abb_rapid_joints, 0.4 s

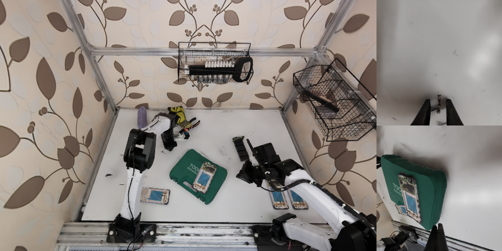R joints 20 64 42 -43 -22 53, 212 -157 122, 24 50 -83, -39 -74 -56, 0. L joints -18 133 106 -63 -1 53, 426 178 13, 0 1 -100, -94 -35 0, 19. Camera -135 62 899, 63 1 -77, 1 -100 -1
T_ROB_R: MoveAbsJ [20.1,63.7,42.2,-42.7,-22.3,53.2], vmax, fine, tool0;
T_ROB_R: g_MoveTo 0.0;
T_ROB_L: MoveAbsJ [-17.6,133.5,105.5,-63.2,-0.6,52.8], vmax, fine, tool0;
T_ROB_L: g_MoveTo 18.6;

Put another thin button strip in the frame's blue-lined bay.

T_ROB_L: MoveAbsJ [-17.5,133.5,104.9,-62.9,-0.4,52.9], vmax, fine, tool0;
T_ROB_L: g_MoveTo 0.1;
